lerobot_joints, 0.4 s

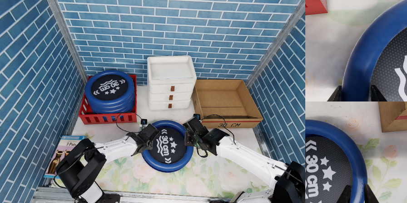R joints 41 85 59 -39 21 36, 295 -128 130, 50 -1 -86, -1 -100 0, 17. L joints -40 93 48 -20 -18 -37, 298 119 53, 50 -2 -86, -1 -100 2, 37. Camera -76 72 885, 62 1 -79, 5 -100 3
{"right_j1.pos": 40.7, "right_j2.pos": 85.1, "right_j3.pos": 59.2, "right_j4.pos": -39.5, "right_j5.pos": 20.6, "right_j6.pos": 35.6, "right_grip.pos": 19, "left_j1.pos": -39.5, "left_j2.pos": 93.1, "left_j3.pos": 47.9, "left_j4.pos": -19.9, "left_j5.pos": -18.3, "left_j6.pos": -36.6, "left_grip.pos": 41}

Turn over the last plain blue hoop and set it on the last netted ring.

{"right_j1.pos": 37.2, "right_j2.pos": 90.7, "right_j3.pos": 63.4, "right_j4.pos": -45.6, "right_j5.pos": 12.6, "right_j6.pos": 34.3, "right_grip.pos": 18, "left_j1.pos": -38.4, "left_j2.pos": 96.4, "left_j3.pos": 46.2, "left_j4.pos": -15.1, "left_j5.pos": -16.9, "left_j6.pos": -35.8, "left_grip.pos": 33}
